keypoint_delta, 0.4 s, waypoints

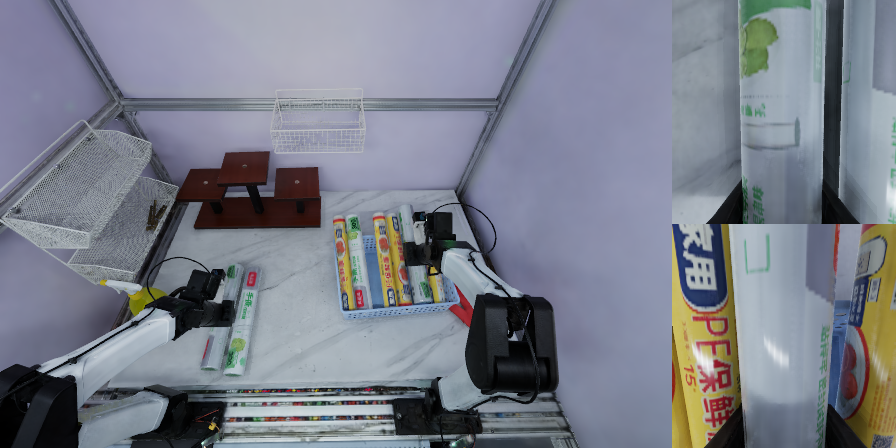R 239 698 455, -7 83 55, 99 1 10, 47. L -320 767 293, 0 94 35, 100 0 0, 47. Camera 793, 0 78 63, 100 0 0

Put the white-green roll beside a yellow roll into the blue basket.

R510444470489503497519502496 L500500500455500500545500500
